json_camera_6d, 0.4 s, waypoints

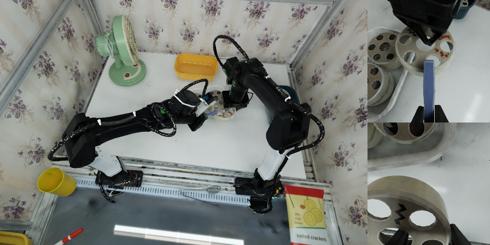R 208 -61 879, 0 49 87, 100 -6 4, 42. L 85 -24 822, 67 -1 74, 49 76 -43, 10. Camera 894, 0 -49 -87
{"right": {"position": [0.208, -0.061, 0.879], "rotation": [-0.069, -0.870, 0.489, 0.998, -0.059, 0.035], "gripper": 0.042}, "left": {"position": [0.085, -0.024, 0.822], "rotation": [0.561, -0.650, -0.512, 0.488, 0.760, -0.429], "gripper": 0.010}}

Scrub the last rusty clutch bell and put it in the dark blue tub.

{"right": {"position": [0.205, -0.044, 0.875], "rotation": [0.434, -0.783, 0.446, 0.901, 0.377, -0.216], "gripper": 0.000}, "left": {"position": [0.103, -0.023, 0.837], "rotation": [0.590, -0.644, -0.487, 0.478, 0.765, -0.432], "gripper": 0.000}}
